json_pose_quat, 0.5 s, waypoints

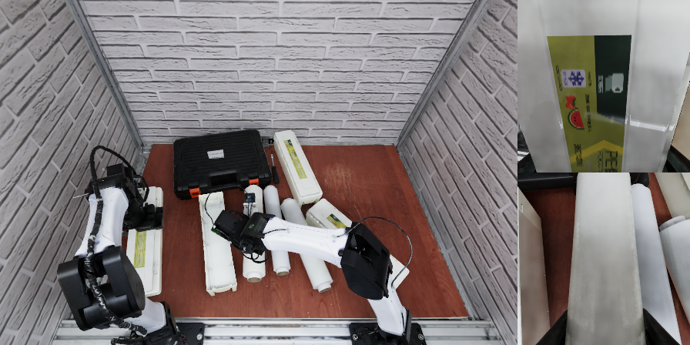R 290 70 98, 61 -5 -79, 2 -100 9, 64. L 264 397 138, 9 2 -100, 20 -98 0, 87. Camera -111 63 885, 62 -1 -78, 0 -100 1
{"right": {"position": [0.290, 0.070, 0.098], "rotation": [0.037, 0.945, 0.026, 0.324], "gripper": 0.064}, "left": {"position": [0.264, 0.397, 0.138], "rotation": [0.005, -0.994, -0.101, -0.048], "gripper": 0.087}}

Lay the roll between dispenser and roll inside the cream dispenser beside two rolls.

{"right": {"position": [0.291, 0.117, 0.173], "rotation": [-0.017, 0.923, 0.043, 0.383], "gripper": 0.048}, "left": {"rotation": [0.005, -0.994, -0.101, -0.047], "gripper": 0.076}}
